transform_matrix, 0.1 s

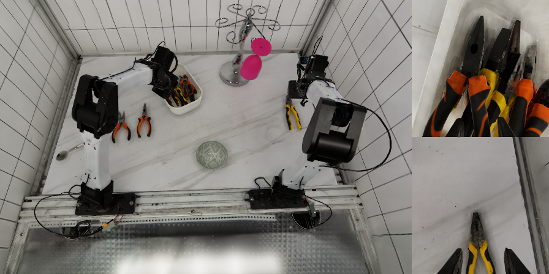R 402 -428 119, 58 -18 -79, -14 -98 12, 39. L 467 87 65, 40 -16 -90, 69 -59 41, 30. Camera -183 -34 845, 47 -2 -88, -4 -100 1
right matrix: 0.800 -0.137 0.585 0.402 -0.036 -0.983 -0.181 -0.428 0.599 0.124 -0.791 0.119; gripper: 0.039
left matrix: 0.603 0.692 0.397 0.467 0.788 -0.595 -0.160 0.087 0.125 0.409 -0.904 0.065; gripper: 0.030

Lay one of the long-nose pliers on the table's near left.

right matrix: 0.800 -0.136 0.585 0.402 -0.035 -0.983 -0.182 -0.427 0.599 0.125 -0.791 0.119
left matrix: 0.605 0.690 0.396 0.467 0.786 -0.596 -0.162 0.087 0.125 0.409 -0.904 0.066; gripper: 0.000
